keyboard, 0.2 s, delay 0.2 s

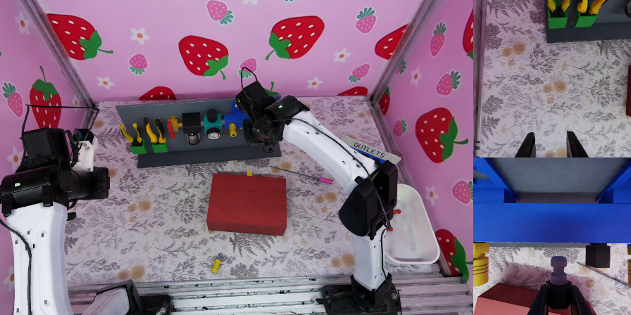R 70 677 524, -5 86 51, 99 -1 11, 21. L -319 611 325, -3 87 49, 100 1 4, 26. Camera 874, 1 84 55, 100 -1 0

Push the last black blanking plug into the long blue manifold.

R> a1 w5 x21
